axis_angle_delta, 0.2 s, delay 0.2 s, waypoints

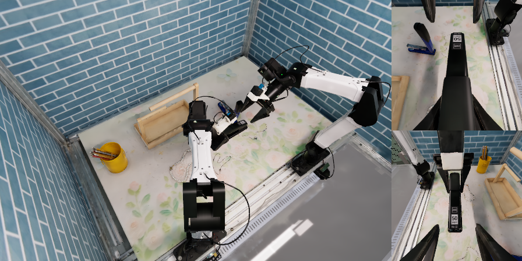R 238 -87 241, 1 86 -51, 100 -1 -1, 61. L 234 36 197, -1 -69 -73, -100 0 1, 37. Camera -116 403 934, 48 -33 -81, -57 -82 0

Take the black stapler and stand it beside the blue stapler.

right position: -0.4 3.0 -3.1; rotation: 0.04 -0.07 -1.00 0.6; gripper: 5.6
left rotation: 0.70 0.68 0.21 0.4; gripper: 0.0
